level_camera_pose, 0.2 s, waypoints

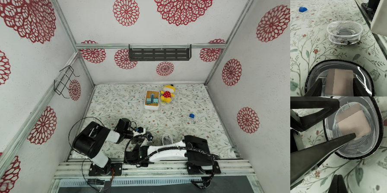R -32 831 246, -11 83 55, 83 38 -40, 0. L -2 832 320, 92 40 -1, -1 -1 -100, 44. Camera 879, 0 77 64, 100 0 0
R492708312489583555583538460000 L500708330592540499499499400044

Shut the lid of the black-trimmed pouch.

R491707313489581557583539461000 L497715327588548499503491400044
